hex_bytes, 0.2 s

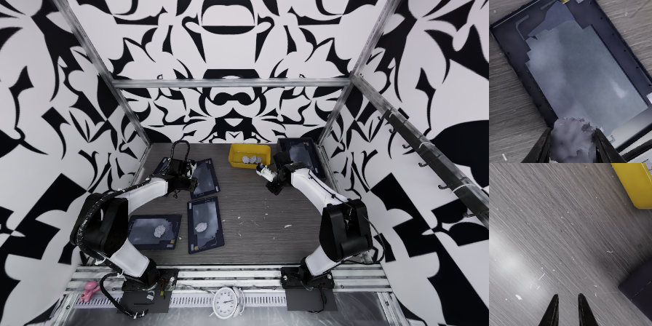R 132 700 407, -22 94 27, 63 -8 77, 20. L -266 746 451, 12 86 49, 97 0 -24, 43. Camera 801, 0 78 62, 100 -1 0

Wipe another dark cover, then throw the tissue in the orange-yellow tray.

800800800800800800C7291975A89D8097EE7F4FFF
